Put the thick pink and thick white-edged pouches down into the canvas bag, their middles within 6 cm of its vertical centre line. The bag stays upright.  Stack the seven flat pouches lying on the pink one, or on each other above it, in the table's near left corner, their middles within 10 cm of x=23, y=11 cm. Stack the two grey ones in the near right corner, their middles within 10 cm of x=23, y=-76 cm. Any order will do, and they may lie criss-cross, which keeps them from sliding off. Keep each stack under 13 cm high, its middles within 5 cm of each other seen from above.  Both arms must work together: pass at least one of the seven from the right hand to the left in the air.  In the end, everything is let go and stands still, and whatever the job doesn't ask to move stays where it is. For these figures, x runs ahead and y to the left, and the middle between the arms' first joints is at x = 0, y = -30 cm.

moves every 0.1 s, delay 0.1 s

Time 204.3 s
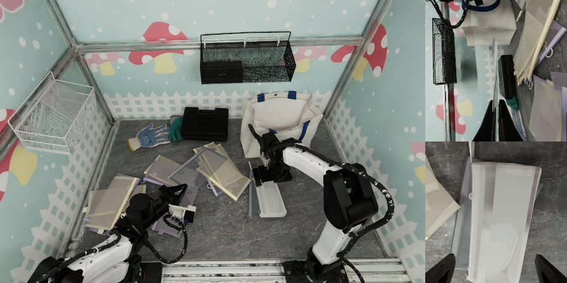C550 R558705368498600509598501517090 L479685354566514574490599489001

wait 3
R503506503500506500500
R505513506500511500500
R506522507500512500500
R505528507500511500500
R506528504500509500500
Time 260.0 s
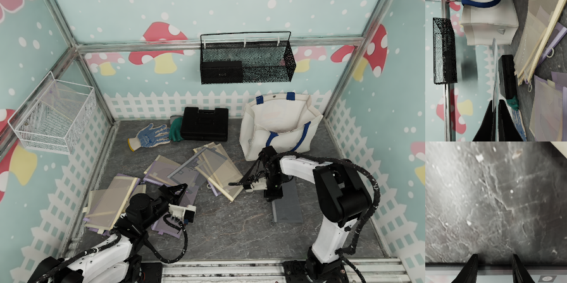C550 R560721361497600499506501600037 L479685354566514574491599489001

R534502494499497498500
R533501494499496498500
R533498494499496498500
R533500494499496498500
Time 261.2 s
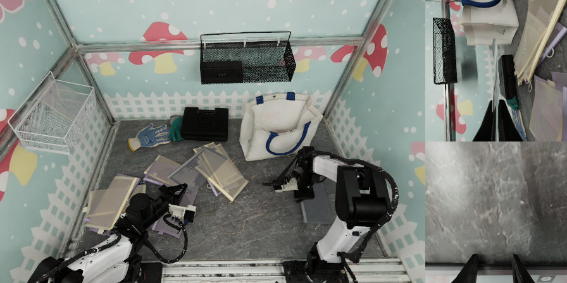C550 R589721361498600499507501600037 L479685354566514574491599489001

R519506494499496498500
R518503494498496498500
R519501494498497498500
R518502494498498498500
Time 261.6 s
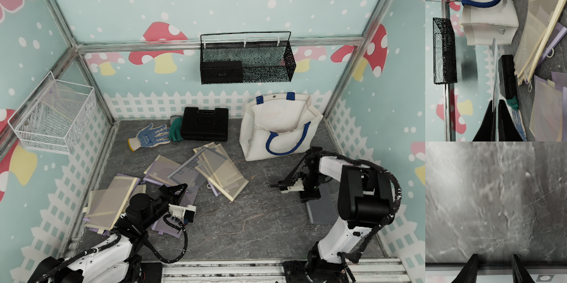C550 R595721360498600500505500600037 L479685354566514574491599489001

R514500494
R510500495
R510501495
R509502496
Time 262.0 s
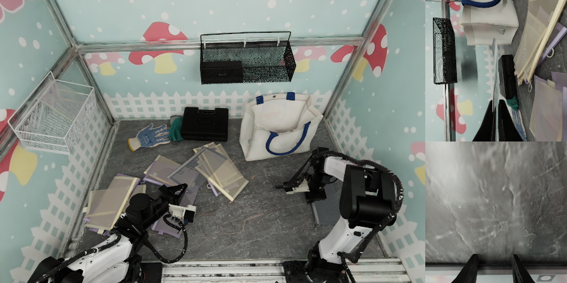C550 R600721359500600499505501600037 L479685354566514574491599489001

R507504496
R504504497
R503503497
R502503497
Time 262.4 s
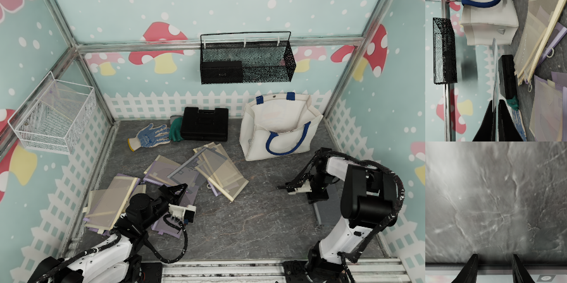C550 R601721359500600499505501600037 L479685354566514574491599489001

R502503497
R502503497
R502503498
R500500500500500500500
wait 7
R498488499
R495475499
R495456501502510502500 L511500498500502500500
R495436507506521504500 L522500495499505499500
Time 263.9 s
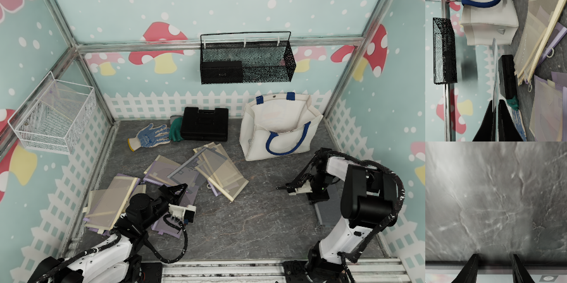C550 R601719358500600497505503600037 L479685354566514574491599489001

R499429513511534506500 L546498487498509498500
R499432511513542509500 L562493482498511496500
R503439507512548512500 L580488477500512494500
R504442507512550513500 L587488475500511493500
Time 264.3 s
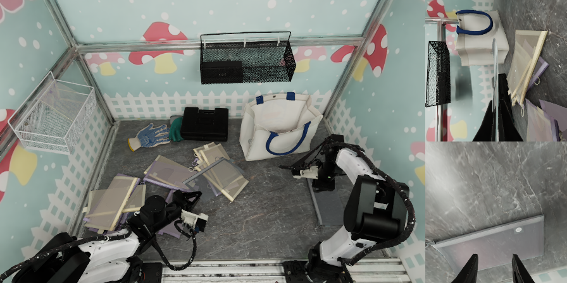C550 R604702363499600509533492594037 L495690346576521562486598485001

R506440511514550513500 L599489480502512492500
R508438513515551512500 L608491487503513492500
R511436511516551512500 L616498502505514493500
R514436510517551512500 L621503510505517494500
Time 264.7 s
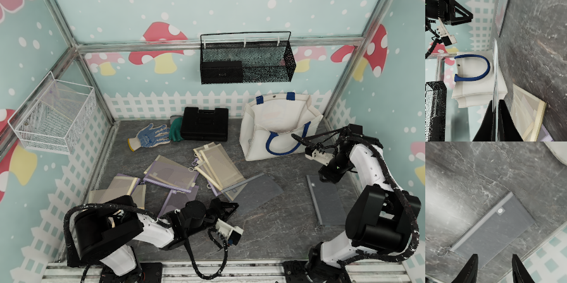C550 R609687366499598521574487566037 L530694338586523545482597486001

R516436507517551512500 L616508515506519497500
R518436506518551511500 L610514512506522500500
R520435504518551511500 L598522507505522504500
R523435501518551510500 L590530503503522507500
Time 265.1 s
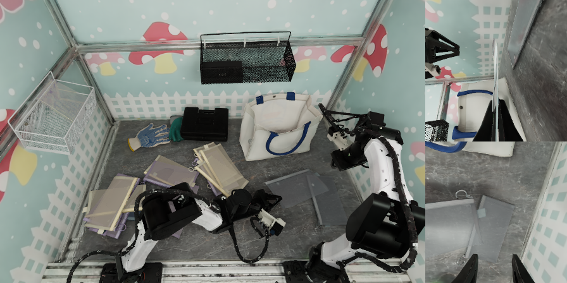C550 R616671368505594533597488521037 L569695346594514532487599495001

R523439498517547509500 L569537499502519509500
R521446496515543508500 L554540496501517510500
R516458495512535507500 L529542492499512509500
R513467495510528506500 L514541491499509507500
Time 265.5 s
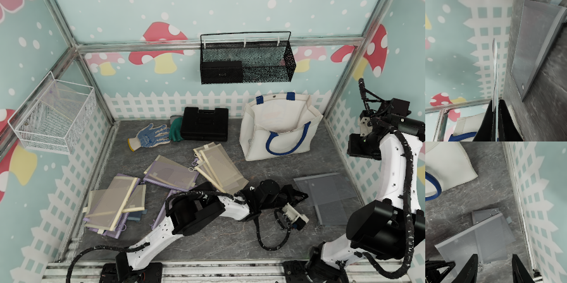C550 R624655368516589542597494475037 L592701349597516517484599501001

R507478497507519504500 L503535490499506506500
R503485499505511502500 L502526492499504504500
R500487501505506501500 L503517494500503502500
R500487502505504500500 L503512495
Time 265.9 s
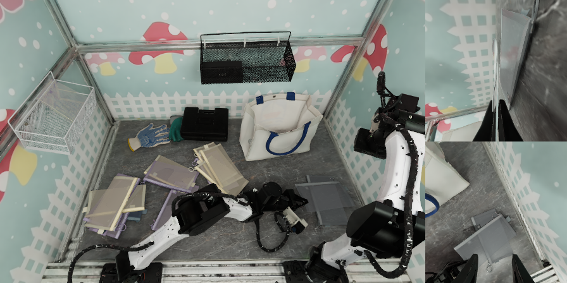C550 R627651366520589541591499458037 L593709348597521513479598500001

R500486503506503499500 L503511495
R500486503506502499500 L503510495
R500487503505501499500 L503508495501502500514
R499488503505500499500 L503507495501502500509
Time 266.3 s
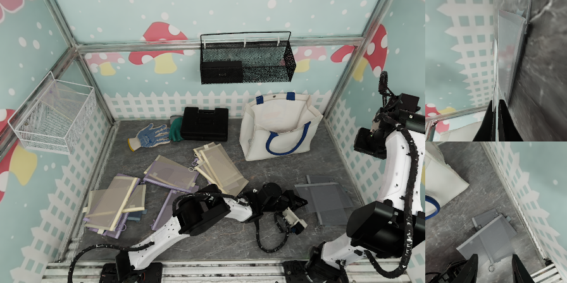C550 R627650366520589542590501456037 L593711348597521513478598500004

R499492502503500499500 L503509495500502505509
R499496501 L504511495499502511500
R500496500 L503513495498502516506
R500496500 L502515495497502519505
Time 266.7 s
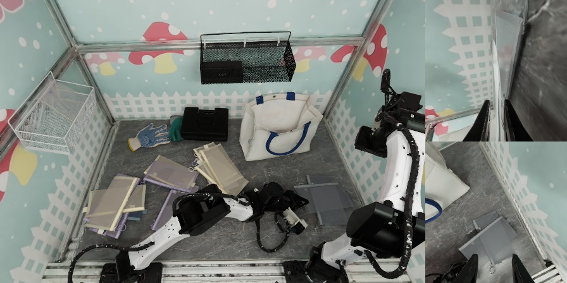C550 R627649367521588543589501455037 L594712348596525513475597501014

R500496500 L499515495497501521507
R500497500 L498513496497501521505
L498512496498501521507
L497511496498501521505
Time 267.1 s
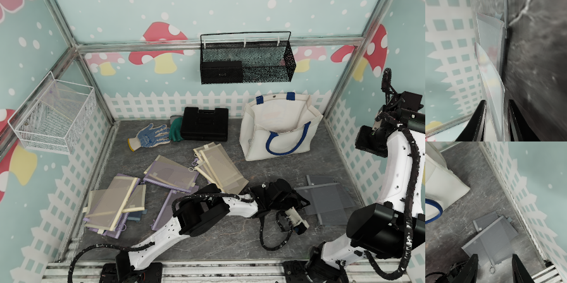C550 R627648366521587544589501455037 L595715347590541511459591499023

L496515496497500522506
L494522495496500524500
L486525493496500520500
L476527491496500517500
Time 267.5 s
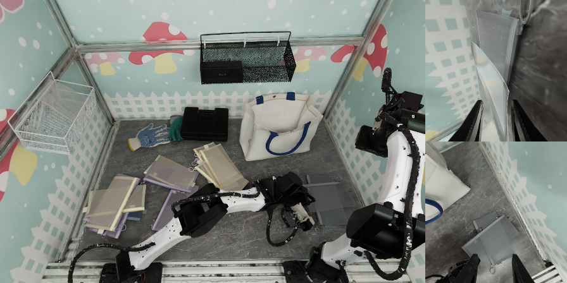C550 R627648366521587544589501455037 L598711348584552511447585499029

L467521490497501513500
L465504491498501509500
L468475494500501504500
L472465495
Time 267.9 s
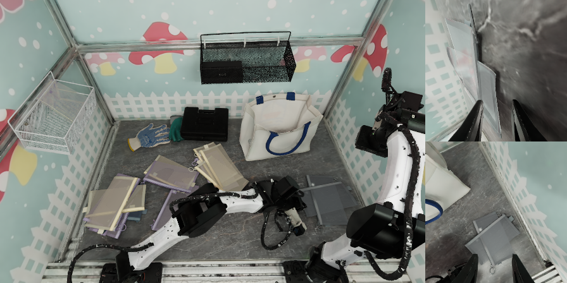C550 R627648366521587544589501455037 L589719345577563508437578496029

L465451496
L456443497
L449446496
L451450495
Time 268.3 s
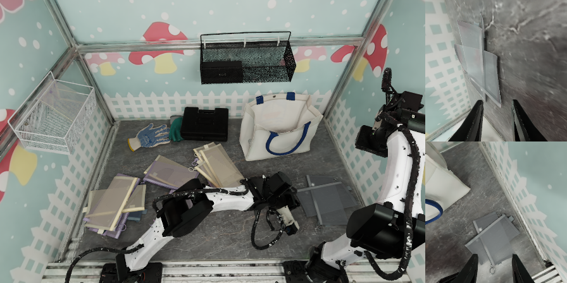C550 R627648366521587544589501455037 L579707343577564509436577497029

L462466494
L471480493
L481493494498502502500
L486500495497501503500
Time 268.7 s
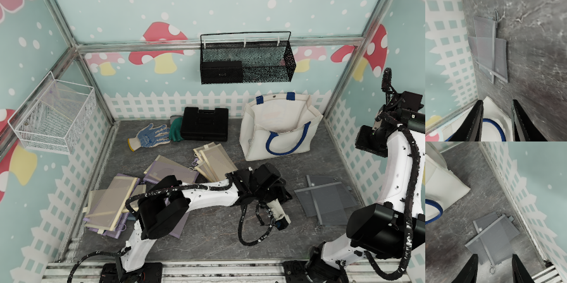C550 R627648366521587544589501455037 L569695342578561510438579498029

L489499496498501502500
L491497497
L492496497
L492495497
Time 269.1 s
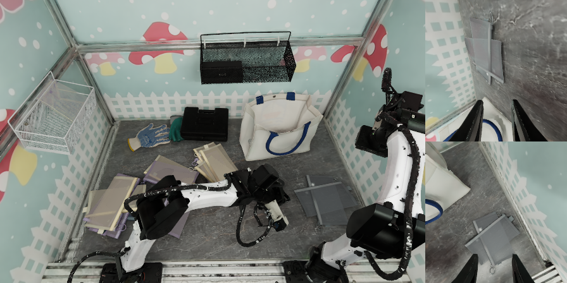C550 R627648366521587544589501455037 L568696342577563509437578497029

L494494498
L496495499
L498499499
L499502499
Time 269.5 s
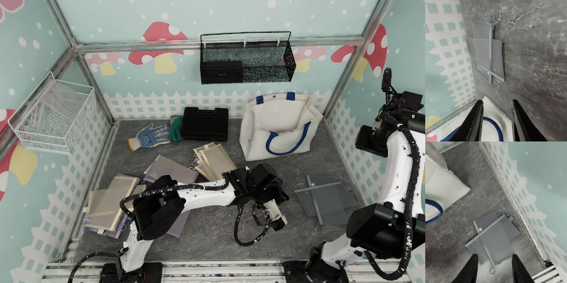C550 R627648366521587544589501455037 L566694342578562509438578497029

L499503500
L500502500
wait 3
L492504506499498503500
L485507512498497506500
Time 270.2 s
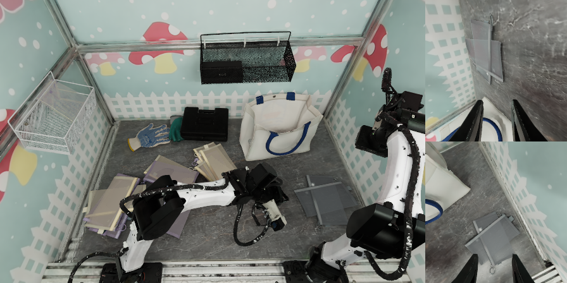C550 R627648366521587544589501455037 L566694341577563508437578497029

L466514524496493512490
L452518533495490516490
L437520537495488520486
L428522537494487523491
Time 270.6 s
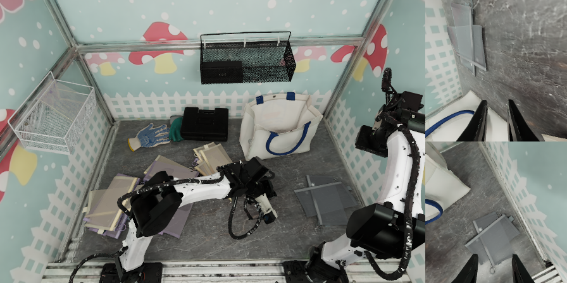C550 R627648366521587544589501455037 L556699350569572511429570488018

L423526532494487525491
L421530526493487526495
L438535515495491521493
L454538506496494517500
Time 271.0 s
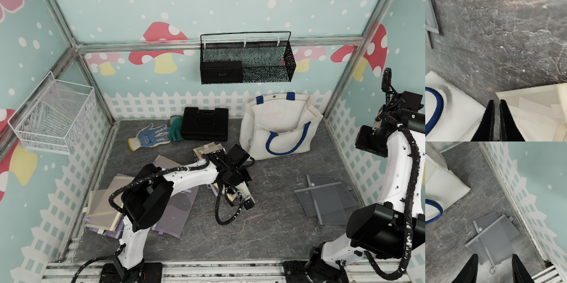C550 R627648366521587544589501455037 L534706362551585515419553473002

L475535499498498511500
L489531499499499506500
L496524500500500504500
L498519502500500503500
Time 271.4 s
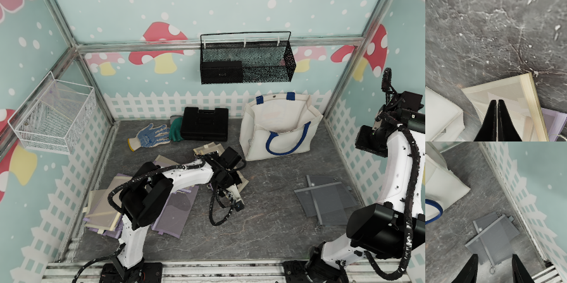C550 R627648366521587544589501455037 L525713362542590514416544469000

L499515502500500503500
L498514502500500503500
L497515501499499504500
L497515501499499504500
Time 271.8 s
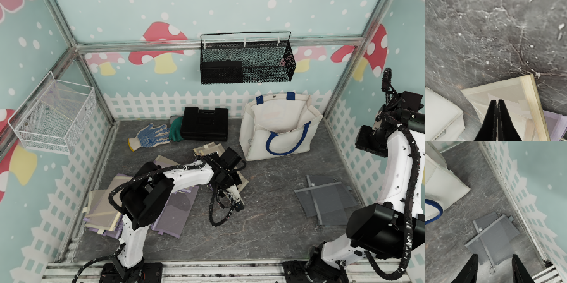C550 R627648366521587544589501455037 L525714363543589514416545469000

L497513500499500504500
L498507500
hold
hold
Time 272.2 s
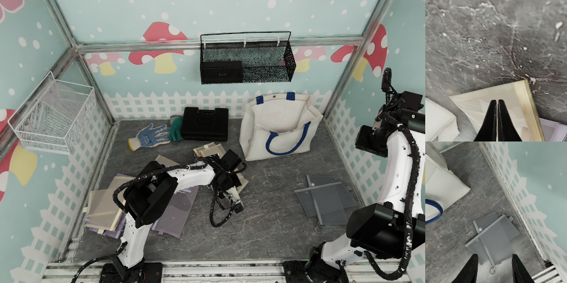C550 R627648366521587544589501455037 L524718363539591514415542469000

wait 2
L501502500
L501505499
L501506500
L501508500
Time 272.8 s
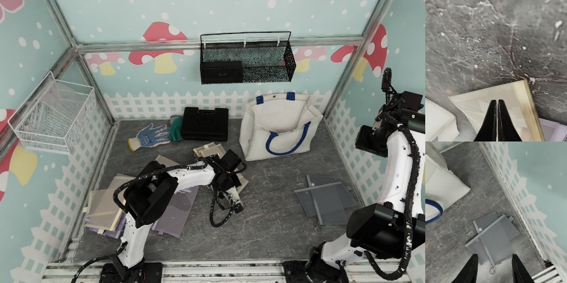C550 R627648366521587544589501455037 L524718363539591514415541469000

L501509500
L501507500
L500509499
L500510498
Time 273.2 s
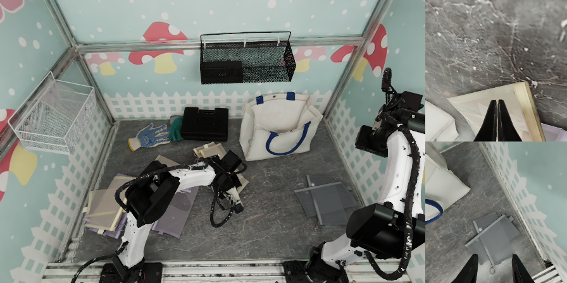C550 R627648366521587544589501455037 L525720363539591514415542469000

L499512498
L499513497
L499513498
L498515497
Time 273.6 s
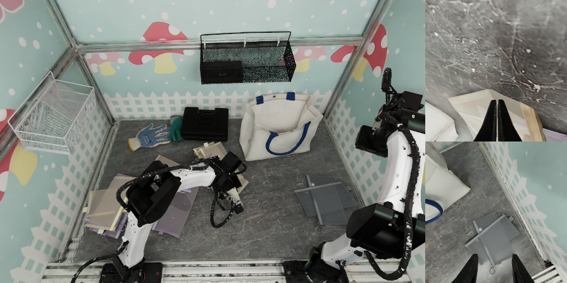C550 R627648366521587544589501455037 L525721364540590515415543469000

L497517496
L495518494
L500500500500500500500
L500500500
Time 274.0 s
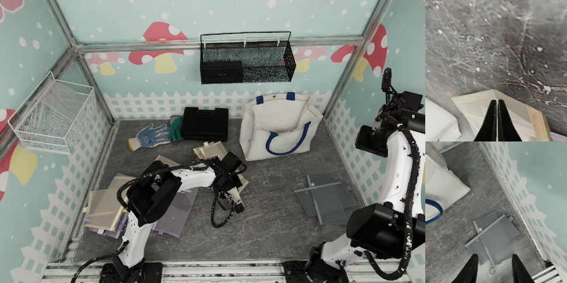C550 R627648366521587544589501455037 L526721365542589517416545470000

hold
hold
hold
L505501496
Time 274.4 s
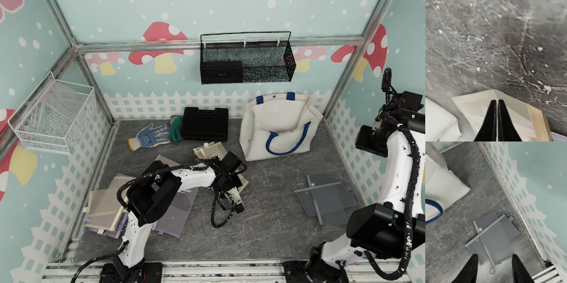C550 R627648366521587544589501455037 L526721365542589517416545470000

L510501494
L514502491
L516502489498499501500
L513502491
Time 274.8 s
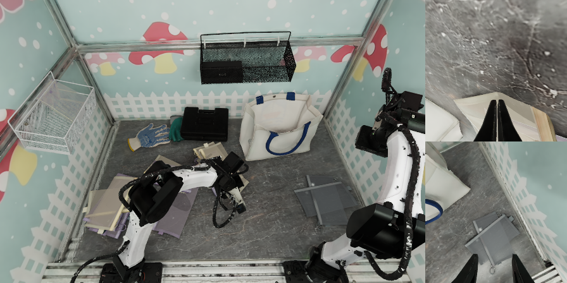C550 R627648366521587544589501455037 L528721364541590516415545471000

L511503492
L509502493
L509502492498498501500
L509502492
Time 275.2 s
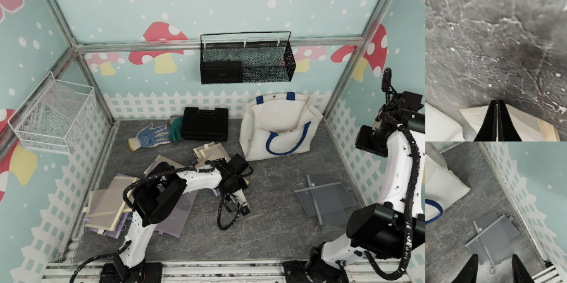C550 R627648366521587544589501455037 L531722363541590516415544470000

L508502493
L508502494
L509502494
L510503493499499500500
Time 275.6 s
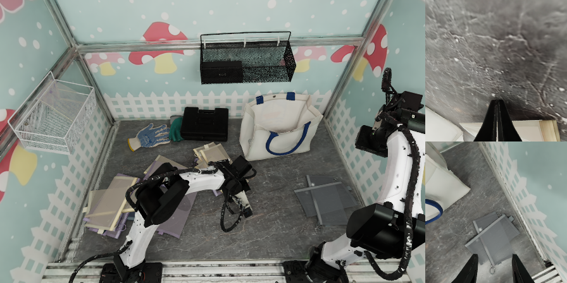C550 R627648366521587544589501455037 L533722361540591515415543469000

L508503494
L505504496
L502504496
L501505496
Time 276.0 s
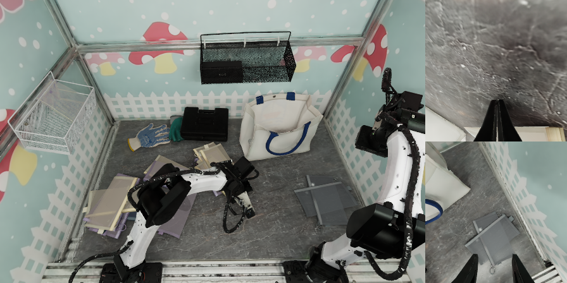C550 R627648366521587544589501455037 L535722360540590515415543469000

L501505496
L501505496
L500500500500500500500
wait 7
L500487498
L500475496
L510464503505490497514
L522454513512480492509
L531454524519469487515
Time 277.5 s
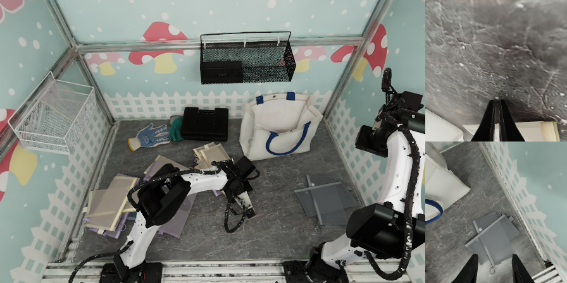C550 R627648366521587544589501455037 L535721360537592516415540466007

L535457534524461482507
L530462540528455480515
L525466542529452478511
L517472538529450478517
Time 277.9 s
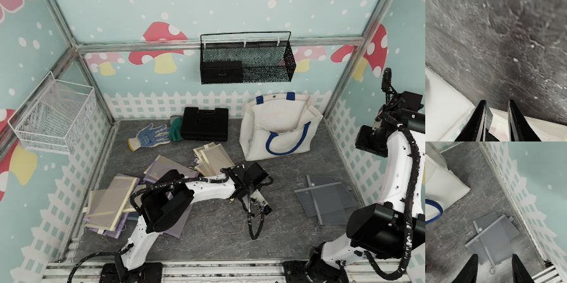C550 R627648366521587544589501455037 L544714365535582546432556452025

L509476532529450478511
L500474524530449478516
L495471516531449477511
L489469507531451477515
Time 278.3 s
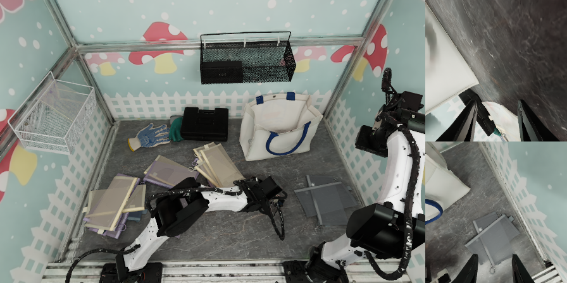C550 R627648366521587544589501455037 L547713371516563576464576445046

L483471498530452478509
L478475492526458482510
L475479489523463485506
L473484488520470490507
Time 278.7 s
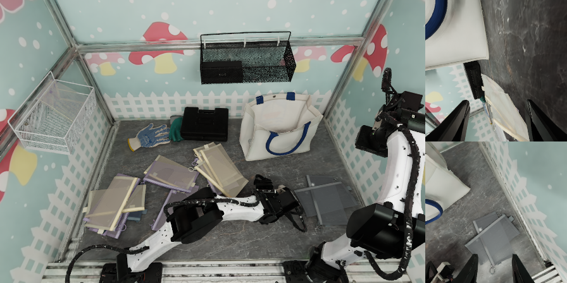C550 R627648366521587544589501455037 L547709370491542590500591458062

L473488488517475493500
L474494489515479495505
L475498490513482497500
L477503496510488499500
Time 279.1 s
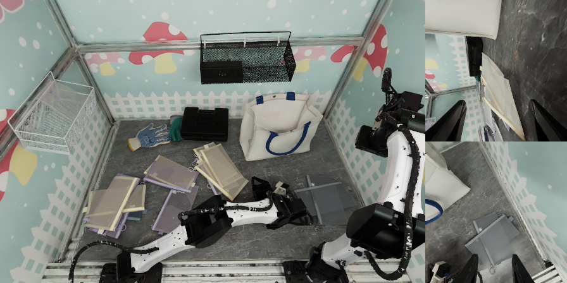C550 R627648366521587544589501455037 L543709367472533590519594471069

L478507502508493502500
L484501503506497503500
L492495504506499501500
L497492503505499499500
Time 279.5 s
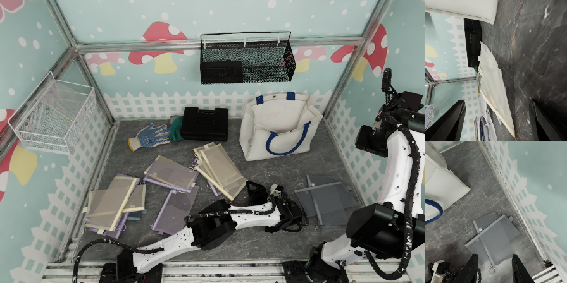C550 R627648366521587544589501455037 L539713366465529589519595477069

L497493502504499499500
L498493502503499498500
L498493502503499499500
L498494502503500499500
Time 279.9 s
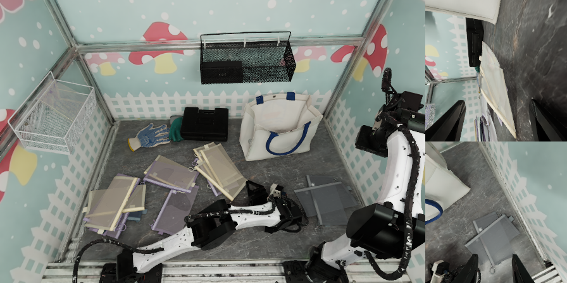C550 R627648366521587544589501455037 L539713366465528590519596478069

L498494502
L499495502
L500496502
L501496502
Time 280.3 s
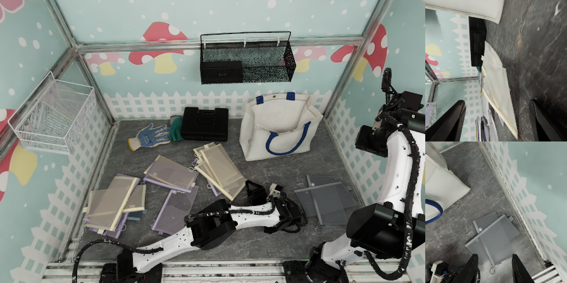C550 R627648366521587544589501455037 L538712366465525590519596480069

L501496501
L501497501
L500497501
L500497501
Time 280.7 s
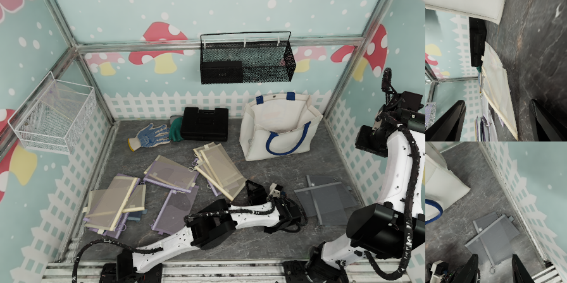C550 R627648366521587544589501455037 L538712367465525590520596481069

L500497500
L500497500
L500497499
L500497499
L500498499
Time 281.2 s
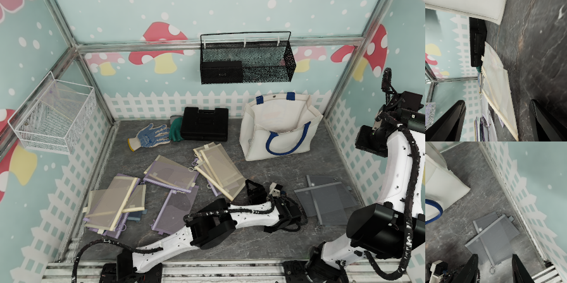C550 R627648366521587544589501455037 L538712367465525590520596481069

hold
hold
hold
L497499505
L495498510
